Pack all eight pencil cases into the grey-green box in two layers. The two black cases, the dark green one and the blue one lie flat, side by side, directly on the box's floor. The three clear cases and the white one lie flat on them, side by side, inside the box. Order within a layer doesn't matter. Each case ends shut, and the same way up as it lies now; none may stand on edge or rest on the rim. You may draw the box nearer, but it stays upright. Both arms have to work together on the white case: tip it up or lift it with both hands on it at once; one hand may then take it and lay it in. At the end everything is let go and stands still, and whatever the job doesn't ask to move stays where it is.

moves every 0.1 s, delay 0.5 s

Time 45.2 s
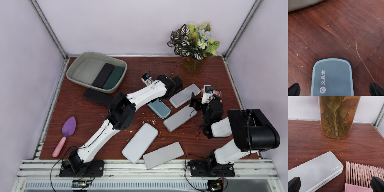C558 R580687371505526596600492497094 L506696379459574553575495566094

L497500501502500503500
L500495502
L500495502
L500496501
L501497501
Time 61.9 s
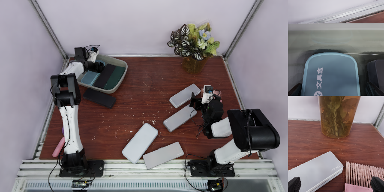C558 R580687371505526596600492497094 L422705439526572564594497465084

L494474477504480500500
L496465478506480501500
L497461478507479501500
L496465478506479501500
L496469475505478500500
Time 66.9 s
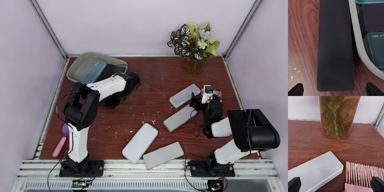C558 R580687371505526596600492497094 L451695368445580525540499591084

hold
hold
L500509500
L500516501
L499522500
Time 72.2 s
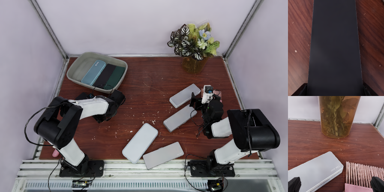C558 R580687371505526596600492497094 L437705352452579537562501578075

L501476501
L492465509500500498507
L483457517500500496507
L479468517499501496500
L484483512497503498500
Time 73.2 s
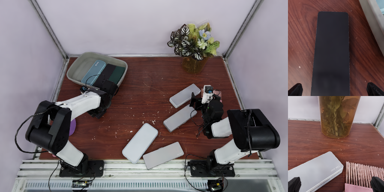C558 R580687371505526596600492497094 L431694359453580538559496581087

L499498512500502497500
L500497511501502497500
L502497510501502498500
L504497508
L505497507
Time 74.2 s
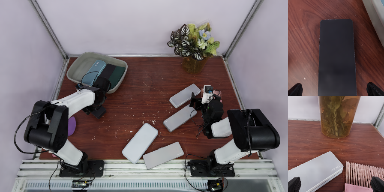C558 R580687371505526596600492497094 L426695361455582534562501579087

hold
hold
L500508498
L500516497
L499521495
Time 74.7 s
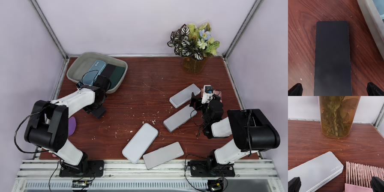C558 R580687371505526596600492497094 L426694362456583536562499578087

L498520492
L498517493
L499514495
L499515495
L498516494
L498515494
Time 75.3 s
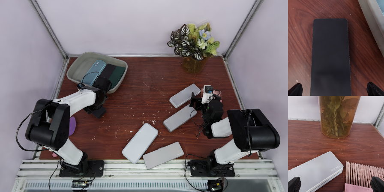C558 R580687371505526596600492497094 L427697362457583536562498578087

L498515494
L498514493
L498512493
L498508493
L498506493
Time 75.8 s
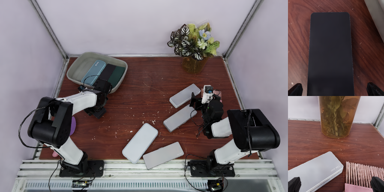C558 R580687371505526596600492497094 L427701362457582537562498578087

L498506493
L498506492
L498506492
L498505493
L499503496
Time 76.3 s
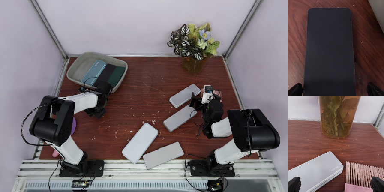C558 R580687371505526596600492497094 L427704363457582537562497578087

L500501498
hold
hold
hold
L500500499500500500462
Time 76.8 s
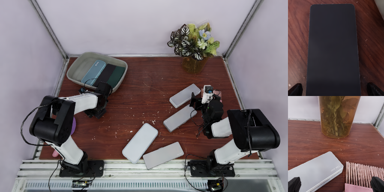C558 R580687371505526596600492497094 L426705361457583536562498578087

L500500499500500500462
L500500500500499500479
L500500500500499500482
L500500500500499500482
L500500500500500500482
L500487500
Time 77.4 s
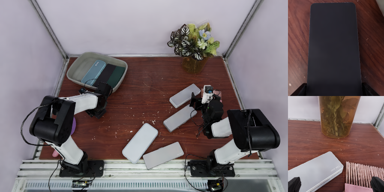C558 R580687371505526596600492497094 L426705361457583536562499578069

L499474500
L498454501
L498436504
L494434508503507499490
L490442507501514500490
L483459505497521502490
L482468509496526502490
L484473518498530502490
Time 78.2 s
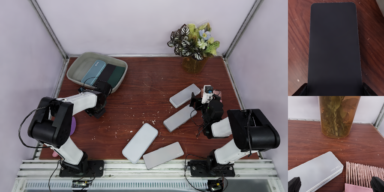C558 R580687371505526596600492497094 L426700360456583534562501578068

L487474526501532501490
L488477538504533501490
L489479546506534501490
L489480555508533501490
L489485560507531501490
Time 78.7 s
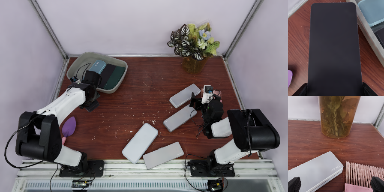C558 R580687371505526596600492497094 L421684362462584539573501568068

L492485555508527501490
L492483555509526502490
L492482555509526502490
L491481553509524502490
L489482554509523501490
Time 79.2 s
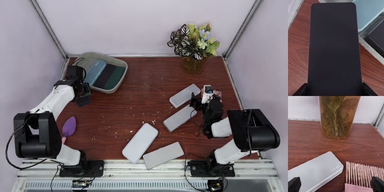C558 R580687371505526596600492497094 L413683371477587544591503541068

L489483553509523501490
L489483553509522501490
L489485551508522501490
L489486550507522501490
L490487545506520501490
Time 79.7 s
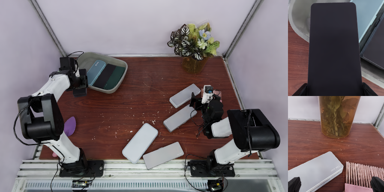C558 R580687371505526596600492497094 L408684387489587548599503516068

L489488545506520501490
L490489541505520501490
L493488534505517500490
L494489528504516500490
L496489523504514499490
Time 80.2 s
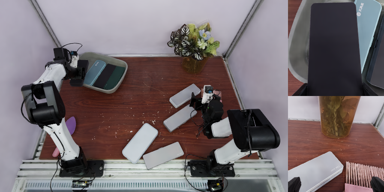C558 R580687371505526596600492497094 L402684405499585553600504495068

L495488524504513499490
L497490517504511499490
L498494512504509499490
L499497508504507499490
L499497510505506499490
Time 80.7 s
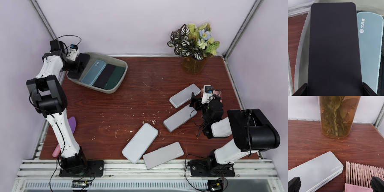C558 R580687371505526596600492497094 L398685418507585553598505478068

L497496512505506499490
L496495514506505499490
L496494514507505499490
L496493512507505499490
L497491512507505499490
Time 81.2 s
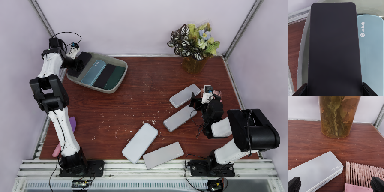C558 R580687371505526596600492497094 L397686422511585551596505471068

L497489512507504499490
L497487512507504499490
L497485511507503499490
L497485510507503499490
L497487509507503499490
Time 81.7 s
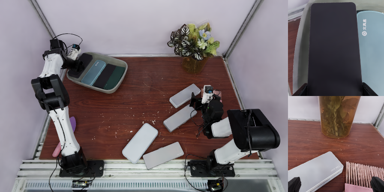C558 R580687371505526596600492497094 L397690423513586549595504468068

L498489508506503499490
L498491507505502500490
L500492507504501501490
L501495505
L501498502
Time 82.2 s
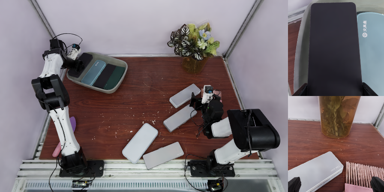C558 R580687371505526596600492497094 L397689424514585550594504467068

hold
hold
hold
hold
hold
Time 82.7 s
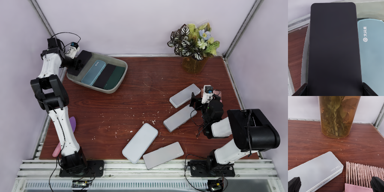C558 R580687371505526596600492497094 L396687426515583554594505466068

L500512499500501500490
L499521499
L500523499
L501521499
L501518502
L501520501
L501519500
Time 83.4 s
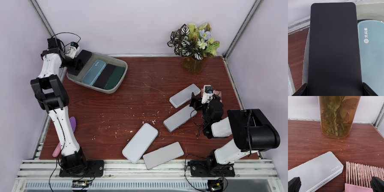C558 R580687371505526596600492497094 L396688426515582555594506466068

L501518500
L501516499
L502518498
L503520497
L503522496
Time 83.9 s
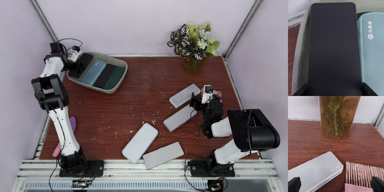C558 R580687371505526596600492497094 L396694426515582555594506465068

L503520496
L501516497
L501513498
L501512498
L501513497
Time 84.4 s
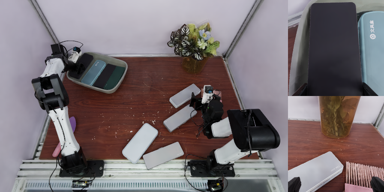C558 R580687371505526596600492497094 L396696427515581556593507465068

L501513497497501499490
L501511497
L501508497
L501502498
L501498498
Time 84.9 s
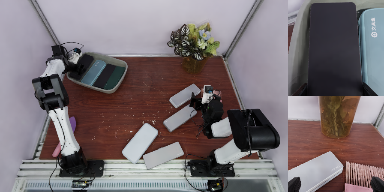C558 R580687371505526596600492497094 L396697427515581556593507465068

L501498498
L501498498
L501498498
L501498499
L501498500
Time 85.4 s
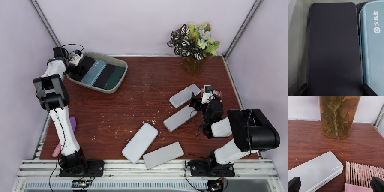C558 R580687371505526596600492497094 L396701426516582554593506464068

L500497500
L500497501
L500497501
L500497501
L499497501
L500497501
L500497501
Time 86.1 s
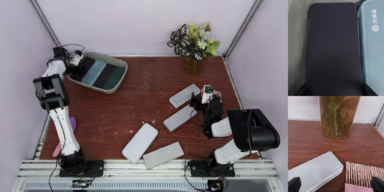C558 R580687371505526596600492497094 L396701425516583553593505464068

L500497501
L499497501
L499497501
L500497501
L500497501501500500514
L500497501501500500511
L499497501501499500508
L499498501
L498498501
L498498500
L498486500
L499473500
L500459498
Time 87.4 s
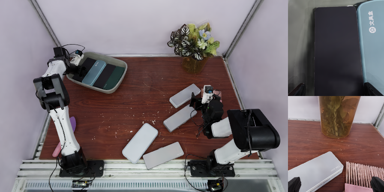C558 R580687371505526596600492497094 L397701426517583553593504463078

L501447496
L502447493
L510459480499500501500
L518474468497501501500
L518489467495501501500
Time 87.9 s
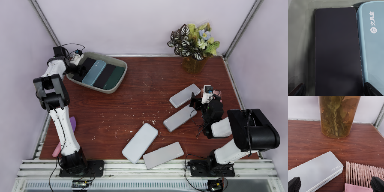C558 R580687371505526596600492497094 L397699426517583554593505463078

L520498468496501501500
L521504469497501502500
L518509470497501502500
L518504472499501503517
L518500473502501504517
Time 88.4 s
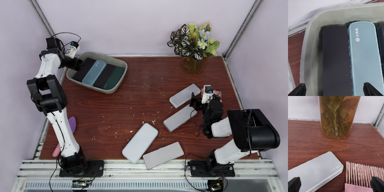C558 R580687371505526596600492497094 L399681421517581556593507463078

L519501471501501504510
R496501498498500501500 L521500470501501504500
R493501495496501502500 L521500471502501503500
R492501493495502503500 L520503470501500503500
R488502490493503505500 L520504469500500503500
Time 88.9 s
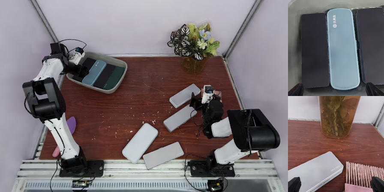C558 R580687371505526596600492497094 L407682409518583552591505460084

R486507488490504506500 L520503469500500503500
R486509487488505506500 L519504469500500503500
R487510487487506506500 L519505468500500503500
R488510487486506506500 L519506467500499503500
R489510487487506506500 L519507468499499503500
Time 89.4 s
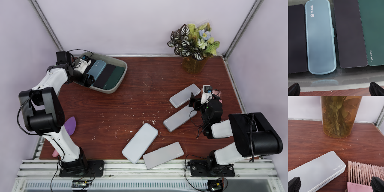C558 R578686370505528596600493497094 L418682394518584552589508456094

R488510485486507506500 L519506467499499503500
R486510483485507506500 L519506467499499503500
R486509484486507506500 L518507468499499503500
R486508483485508506500 L518508467498499503500
R485509481484508506500 L518509466498499503500
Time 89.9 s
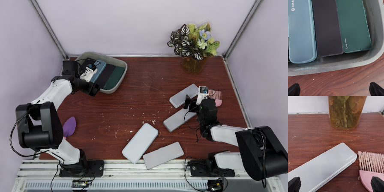C558 R570687366504538592600500496094 L428682380518584552588511453094

R485508481485508506500 L517509466498498503500
R484507479484509507500 L517510464497498504500
R483508477483509507500 L517511464497498504500
R483507477484509507500 L515513463496497504500
R483508476483509507500 L514515461495497504500
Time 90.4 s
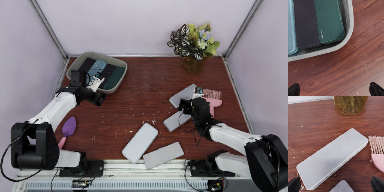C558 R563688361503550586600507493094 L437682368518583552586513450094

R483510474481510507500 L513515460495496505500
R483510475482509506500 L512515462495496505500
R481508475482509506500 L511515461495496505500
R480509473481508507500 L510516462495495506500
R480509474481507507500 L509516463496495506500
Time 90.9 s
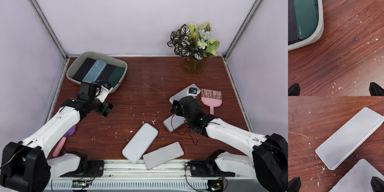C558 R551689354499566576598516486094 L449682353519583553583516446094

R479508473481507507500 L508516463496494507500
R478508472481507507500 L507516463497493507500
R478508472482507507500 L505515466497493507500
R477507472481507507500 L504515467498493507500
R476507472480507508500 L504515467499492508500
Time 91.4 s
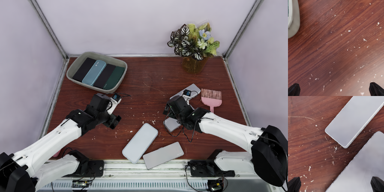C558 R541691347497579562594523476094 L460683338521583551580516441094

R477506473481506507500 L504515469499493508500
R477506472481506507500 L504516470500493509500
R477506471481505507500 L505512472501492508500
R477505472482505506500 L507508474503493507500
R476504472481505507500 L510504475503493506500
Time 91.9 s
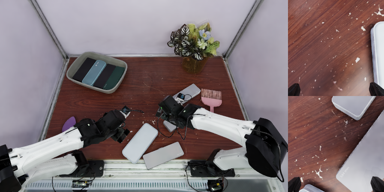C558 R530692339491588546590527465094 L470686323522585548577515438094

R477504473482505506500 L510503478504493505500
R479504475483505505500 L508503481504493505500
R485504478486504504500 L503503487505493505500
R488503481488503503500 L501502492505494505500
R491502484489503502500 L500501495506495505500
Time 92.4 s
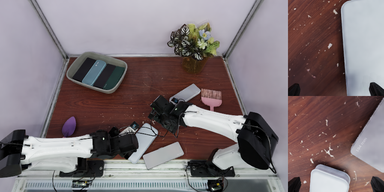C558 R520694332483594531584530456094 L476691308519587545574517435094

R491502486490502501500 L499501496506496505500
R492501487492501501500 L498501498506497506500
R494501488493501500500 L497501499506497506500
R496501489493501500500 L497501501506497506500
R495501490494501499500 L496501500506498506500
